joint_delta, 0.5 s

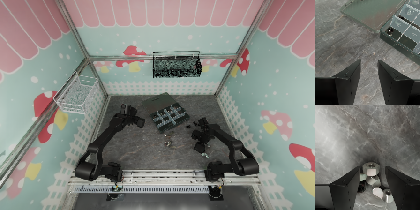R joints 7 80 41 -50 0 -48, 203 -282 32, 1 0 -100, 82 -58 0, 36. L joints -13 78 54 -25 8 8, 355 195 156, 61 -29 -74, -42 -91 1, 23. Camera -128 38 895, 64 0 -77, -1 -100 0

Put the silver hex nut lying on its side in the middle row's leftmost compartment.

R500516477540500502464 L500500500500500500501
